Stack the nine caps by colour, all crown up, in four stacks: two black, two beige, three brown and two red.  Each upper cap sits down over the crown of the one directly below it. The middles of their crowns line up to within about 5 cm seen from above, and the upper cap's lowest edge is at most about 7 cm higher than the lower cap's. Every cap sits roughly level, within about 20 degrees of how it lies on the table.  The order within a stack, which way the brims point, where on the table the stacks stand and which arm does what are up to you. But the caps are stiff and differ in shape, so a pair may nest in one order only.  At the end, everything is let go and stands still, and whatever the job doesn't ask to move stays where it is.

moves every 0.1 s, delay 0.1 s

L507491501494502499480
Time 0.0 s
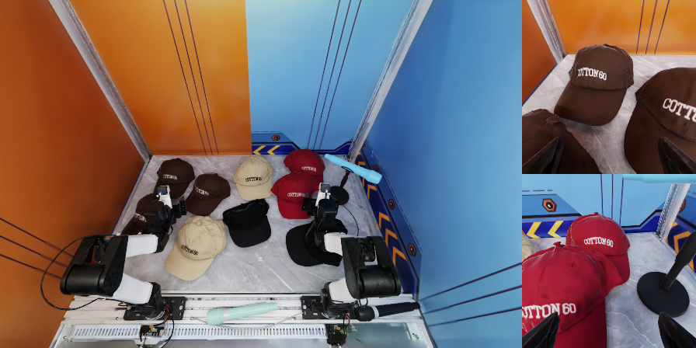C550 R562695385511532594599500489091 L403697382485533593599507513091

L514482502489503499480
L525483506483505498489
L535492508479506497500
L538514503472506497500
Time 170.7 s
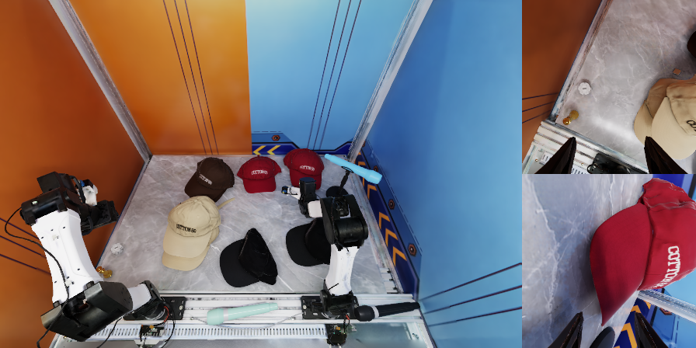C550 R556714409518555582511416554046 L374660335483591536590500543066

R502505503
R505509506500500499500
R507512509
R508510512
R506500516
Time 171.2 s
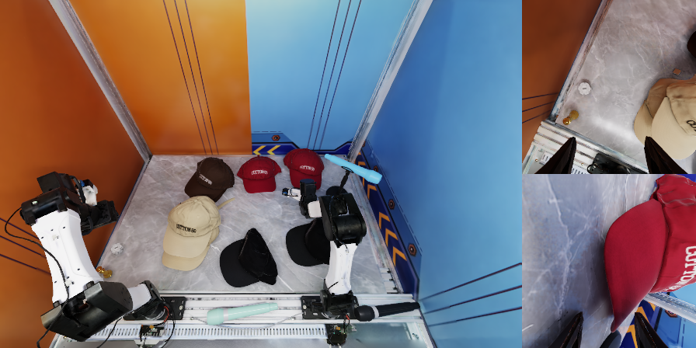C550 R558718410519556581510417555045 L374660335483591536590500543066

R504498516
R503499515
R502499514
R502499514
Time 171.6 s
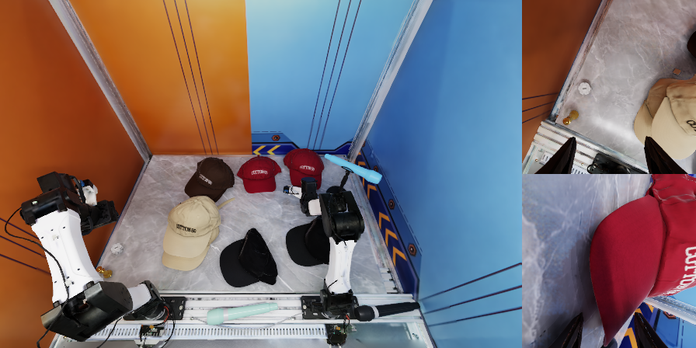C550 R559718414519554582510416553045 L374660335483591536590500543066

R503500513
R503500513
R503500513
R502502508499500499491
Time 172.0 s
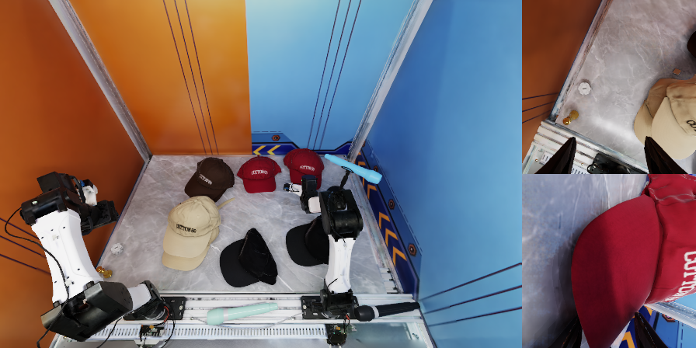C550 R560718418518554582510416553045 L374660335483591536590500543066

R501504503499500499491
R500506499498500500485
R500510497497500500488
R500514494495500500482
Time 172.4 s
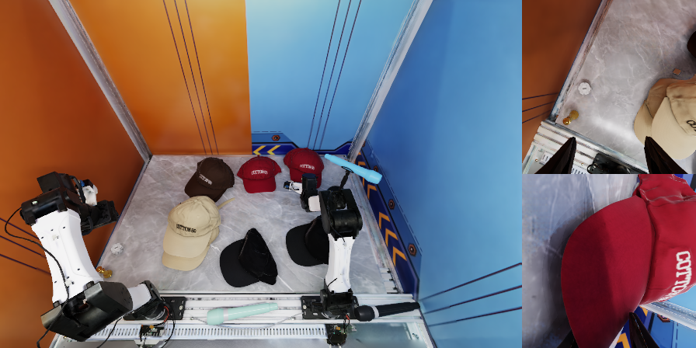C550 R560716420518550585510413549033 L374660335483591536590500543066

R500520489492500500486
R500522486490500500481
R500527482486500500485
R501527480484500500480
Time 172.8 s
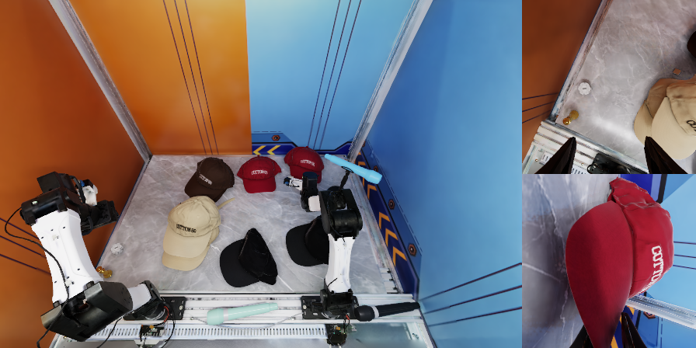C550 R559709423518540590509408539019 L374660335483591536590500543066

R500532477480500501485
R501532476478501501487
R501535476476501501491
R498533475478500499494
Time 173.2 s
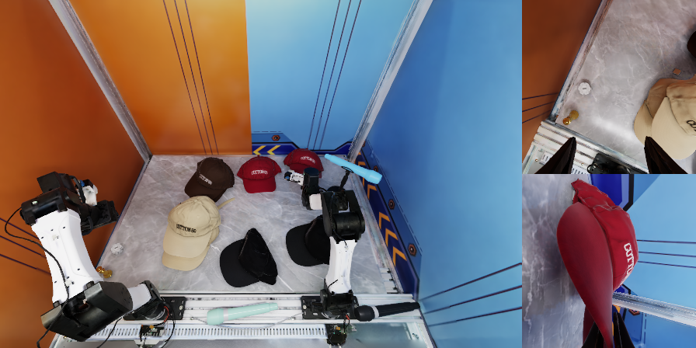C550 R559700425518534592510406533007 L374660335483591536590500543066

R494522477484500497494
R491506479491500495494
R489490483498500493495
R486474488504499492495
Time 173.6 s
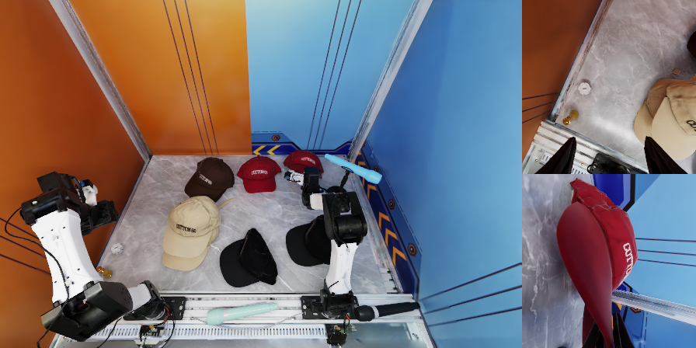C550 R558699422520536591510407535007 L374660335483591536590500543066

R486458495511499491495
R486443500517499491495
R486429504522500492495
R491432504521501496495
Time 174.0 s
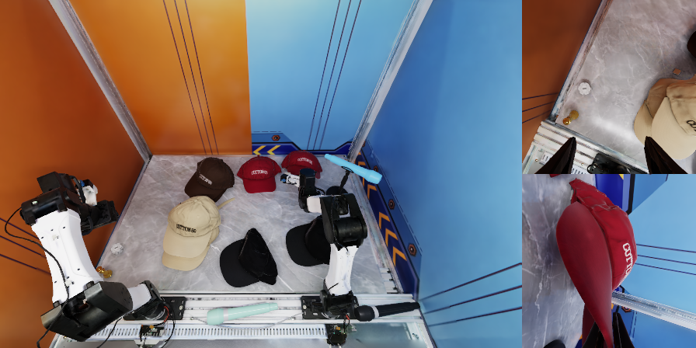C550 R554695421519531593500405532007 L374660335483591536590500543066

R496440503518502498495
R500452502515502500495
R500460501512502501495
R499464501511502501495
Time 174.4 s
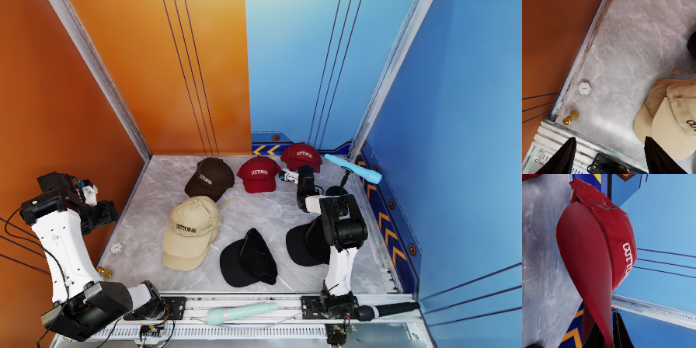C550 R553688421519523595497403524007 L374660335483591536590500543066

R499465501510502501495
R499466501510502501495
R499466501510501502495
R498466501510501502495
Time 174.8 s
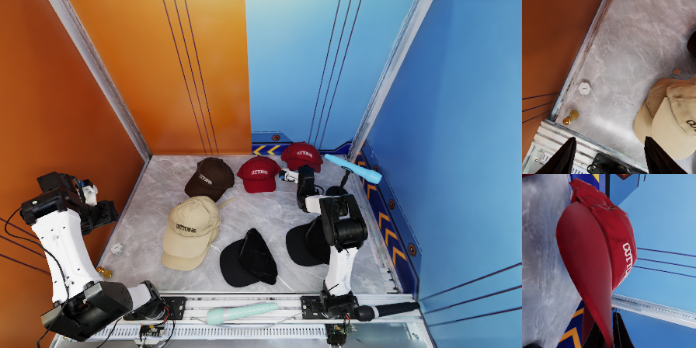C550 R553688421520523595497403524007 L374660335483591536590500543066

R498466501509501502495
R498467501509501502495
R498467501509501502495
R498467501509501502495
R498467501509501502495
R498467501509501502495
R498469501509501502495
R499474501508501502495
R499483502505501501495
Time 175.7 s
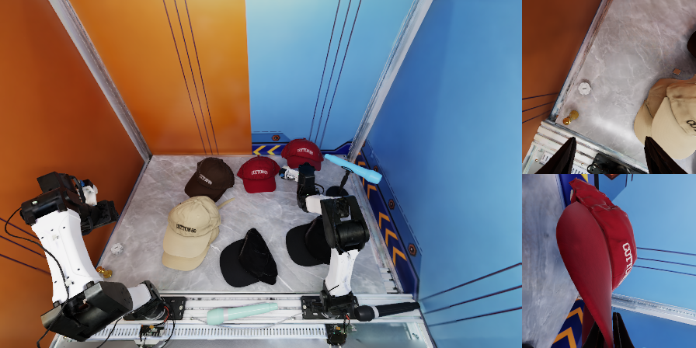C550 R552682421520518596498402519007 L374660335483591536590500543066

R500491502503501501495
R500493502
R500493502
R499493502
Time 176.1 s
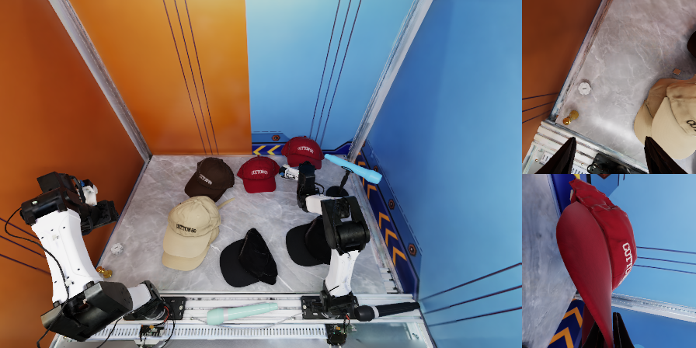C550 R553681421521517596498402518007 L374660335483591536590500543066

R499493502
R499493502
R499493502
R485482502503498501495
R470471502504495501495
R458471503505493501495
R455478504505492500495
R458491505503493500495
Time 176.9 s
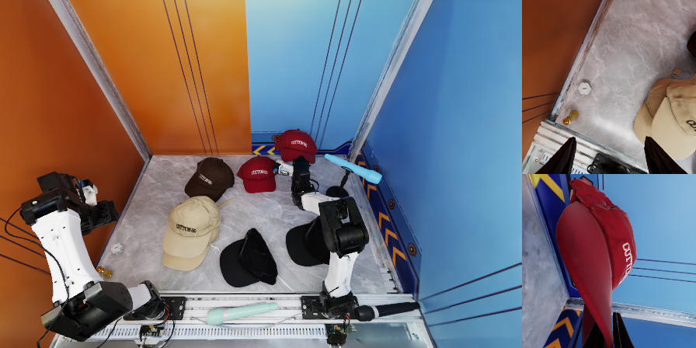C550 R540671422513509599498400510007 L374660335483591536590500543066

R472501504501496499495
R472508506501496498495
R468514507501495498495
R459519509501494497495
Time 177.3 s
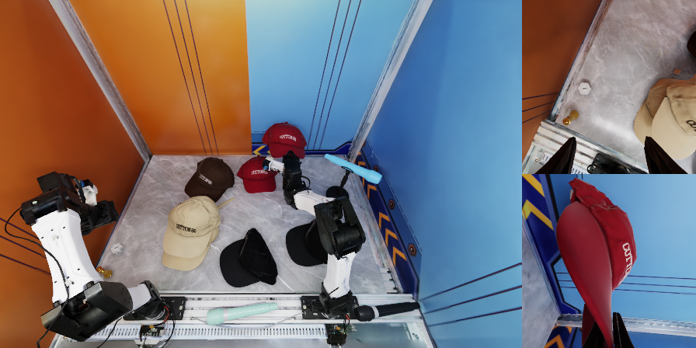C550 R530666422507504600499400504006 L374660335483591536590500543066

R466520508500495497495
R466521504501494497495
R467521500502495497495
R464523498502494497495
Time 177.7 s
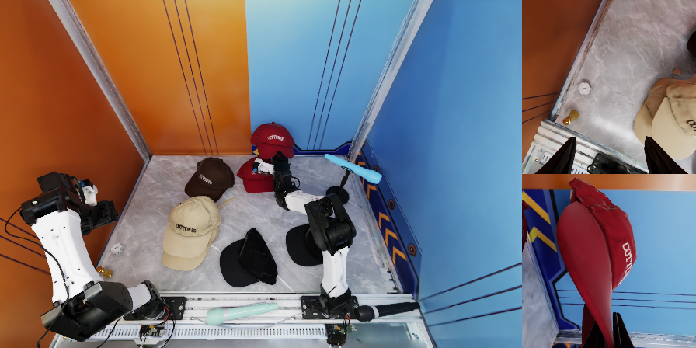C550 R519668423501502600498400502007 L374660335483591536590500543066

R467523498501494497495
R476526497500496497495
R486527497500497497495
R490530496500498497495
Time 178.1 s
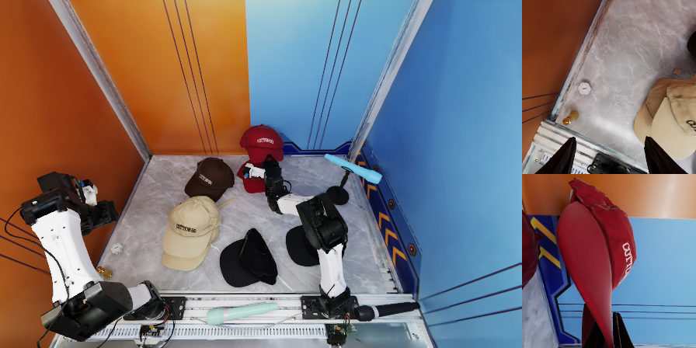C550 R508670421494498600498400497006 L374660335483591536590500543066

R491534495498498496495
R492538495496498495495
R494538495495499495495
R495537496496499495495
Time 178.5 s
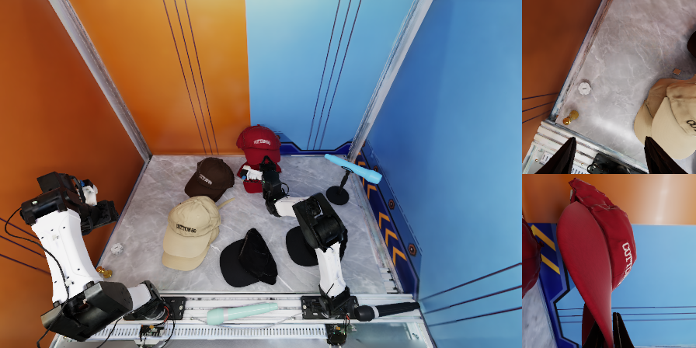C550 R505672419492495600499400495006 L374660335483591536590500543066

R496537496496499495495
R496537496495499495495
R496537496495499495495
R497534497495499495495
